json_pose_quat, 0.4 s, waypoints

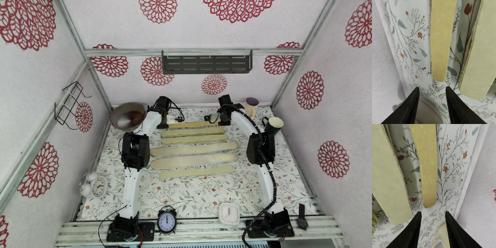R 588 -170 61, 49 2 -87, 87 5 49, 45. L 571 191 64, 48 3 -88, -88 -3 -48, 46. Camera -119 70 892, 63 -2 -77, -3 -100 0
{"right": {"position": [0.588, -0.170, 0.061], "rotation": [0.176, 0.666, 0.702, 0.182], "gripper": 0.045}, "left": {"position": [0.571, 0.191, 0.064], "rotation": [0.183, -0.698, 0.671, -0.169], "gripper": 0.046}}

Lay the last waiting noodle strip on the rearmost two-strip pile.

{"right": {"position": [0.436, -0.183, 0.097], "rotation": [0.096, 0.678, 0.723, 0.087]}, "left": {"position": [0.412, 0.185, 0.095], "rotation": [0.099, -0.725, 0.677, -0.077], "gripper": 0.045}}
